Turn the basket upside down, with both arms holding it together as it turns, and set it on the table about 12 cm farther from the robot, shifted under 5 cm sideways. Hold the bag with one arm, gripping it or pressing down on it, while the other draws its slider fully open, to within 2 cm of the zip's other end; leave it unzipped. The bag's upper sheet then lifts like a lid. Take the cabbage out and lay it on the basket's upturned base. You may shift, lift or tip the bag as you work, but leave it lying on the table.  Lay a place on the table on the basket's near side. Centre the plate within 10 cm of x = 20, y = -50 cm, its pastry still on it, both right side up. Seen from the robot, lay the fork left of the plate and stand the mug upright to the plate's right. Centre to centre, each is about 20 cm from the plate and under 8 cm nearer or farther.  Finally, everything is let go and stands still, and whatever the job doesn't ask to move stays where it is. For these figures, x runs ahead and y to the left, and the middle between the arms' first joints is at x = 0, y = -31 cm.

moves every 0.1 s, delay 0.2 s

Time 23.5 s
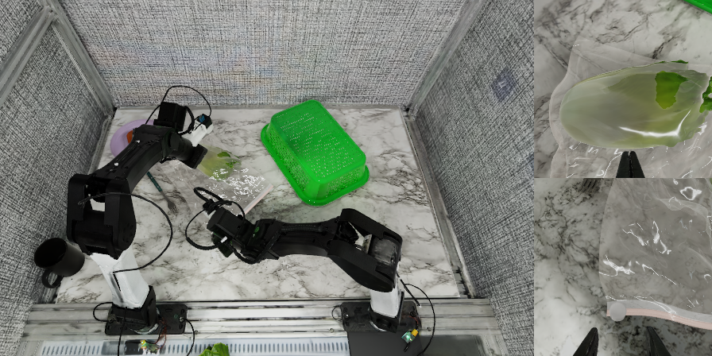C559 R470715332453578542568502573035 L453698388527587541582501443000

R495504502 L497508491497498501500
R497502500 L497508492497499501500
R498500500 L497508492496499502500
R498499500 L497508492495499502500
L498508492495499502500
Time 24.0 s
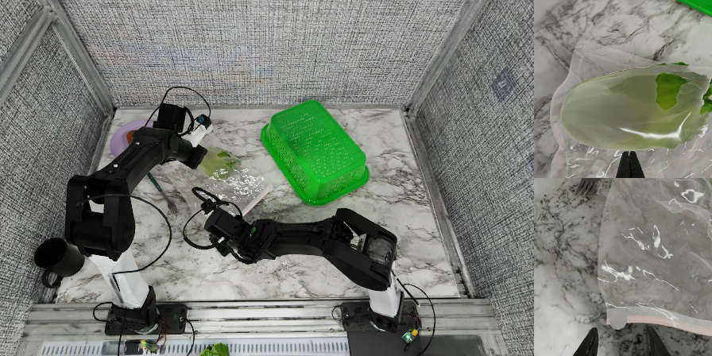C559 R469716333454578543569501572035 L453698388527586543582502443000

L499507493496500501500
L498507493496500501500
L498507493496500501500
L499507493496500501500
R499503500 L498507494496500501500
R498505500501499500500 L499506494496500501500
R497507500 L498506494496500501500
R497508500 L498506494496500501500
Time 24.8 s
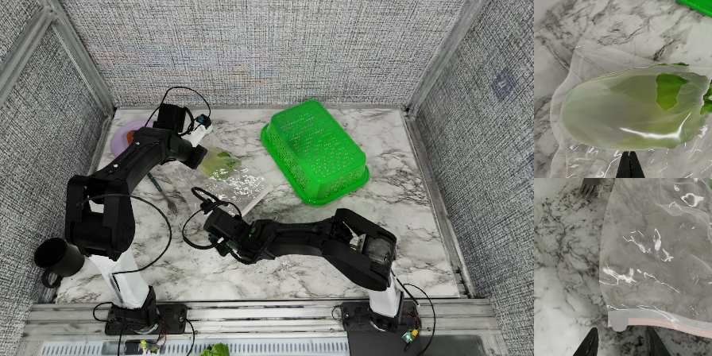C559 R468716333454577544570501572035 L453698388527586543583502444000

R498506500 L499506494497500501500
R499506501501499499500 L499506494496500501500
R500506500 L498506494496500501500
R500507500 L498506494496500501500
R500507500 L498506494497500501500
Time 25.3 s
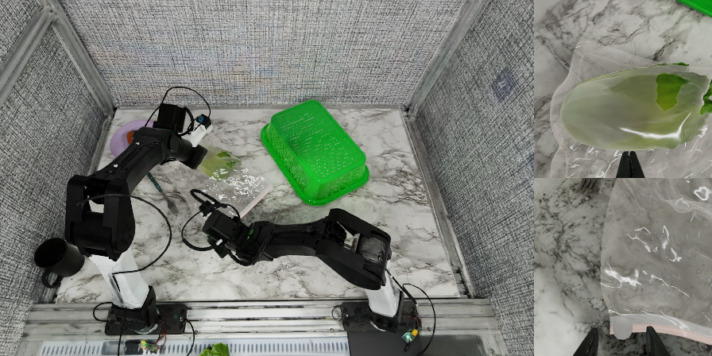C559 R467719333454577544569501572035 L453698388527586543583502444000

R501507500 L499506494496500501500
R502508500 L499506494496500501500
R502509500 L499506494496500501500
R503510499 L498506494496500501500
R504511499 L498506494497500501500
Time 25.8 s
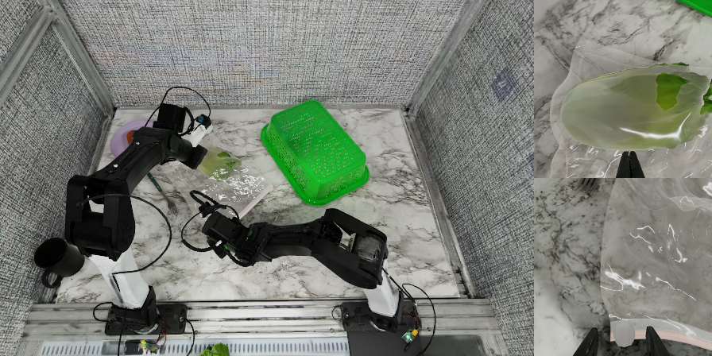C559 R466720333453577544569501572035 L453698388527586543583502444000

R505511498 L499506494496500501500
R506510498 L499506494496500501500
R506509498 L499506494497500501500
R507509497500499497500 L498506494496500501500
R508509497499499497500 L498506494496500501500
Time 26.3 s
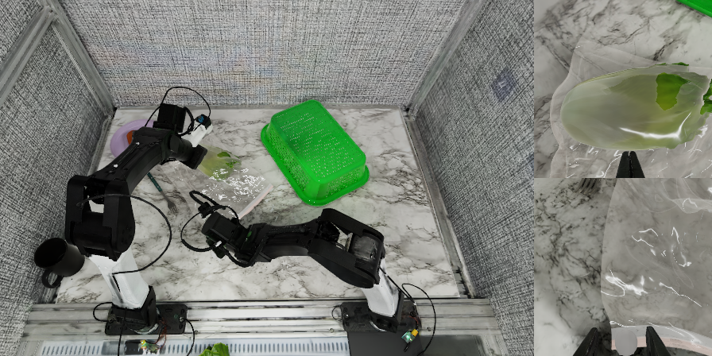C559 R466721334452576545569501572035 L453698388527586543583502444000

R508509497499499497500 L498506494497500501500
R508509497499499497500 L499506494497500501500
R507508497499499496500 L499506494497500501500
R507508497499500496500 L499506494497500501500
R507508497498500496500 L498506495497500501500
